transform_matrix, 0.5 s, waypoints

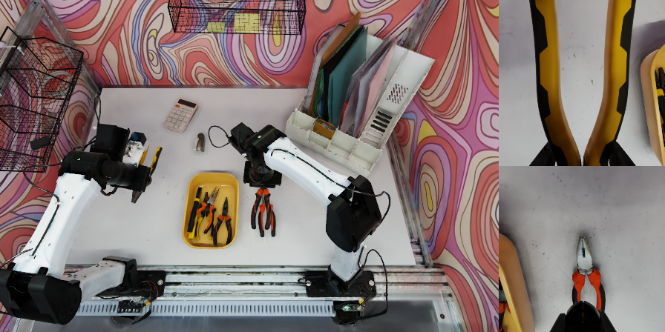R 261 -83 125, 6 -6 -100, -10 -99 6, 23. L 254 262 175, 34 -9 -94, -22 -97 1, 40. Camera -110 -45 933, 47 0 -88, 0 -100 0
right matrix: 0.994 -0.096 0.060 0.261 -0.092 -0.994 -0.062 -0.083 0.066 0.056 -0.996 0.125; gripper: 0.023
left matrix: 0.915 -0.223 0.338 0.254 -0.206 -0.975 -0.085 0.262 0.348 0.008 -0.937 0.175; gripper: 0.040

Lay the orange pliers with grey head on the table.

right matrix: 0.997 0.005 0.081 0.269 0.003 -0.999 0.034 -0.166 0.081 -0.033 -0.996 0.053; gripper: 0.000
left matrix: 0.911 -0.229 0.343 0.254 -0.210 -0.973 -0.092 0.262 0.355 0.012 -0.935 0.175; gripper: 0.000
